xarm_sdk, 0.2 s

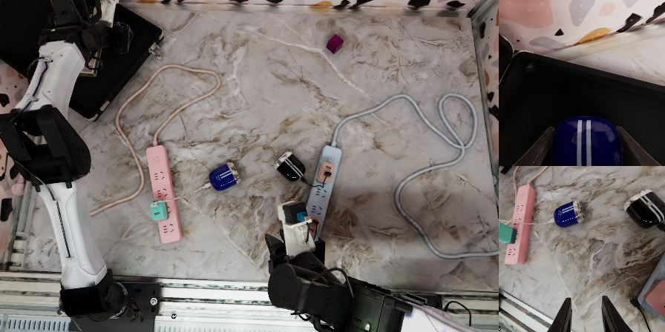R 142 -40 127, 52 42 -75, 32 -90 -28, 28. L 660 378 30, 66 -9 -75, -23 -97 -8, 57. Camera 132 8 769, 23 2 -97, 4 -100 -1
right.set_servo_cartesian([141.5, -39.8, 126.8, -159.1, -36.9, 6.7])
right.set_gripper_position(254)
left.set_servo_cartesian([660.1, 377.5, 30.2, -174.0, -41.1, -17.2])
left.set_gripper_position(515)

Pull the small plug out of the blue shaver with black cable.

right.set_servo_cartesian([160.6, -14.0, 151.6, -136.4, -24.8, -14.4])
right.set_gripper_position(258)
left.set_servo_cartesian([681.1, 381.9, 34.7, -170.6, -45.7, -17.6])
left.set_gripper_position(367)
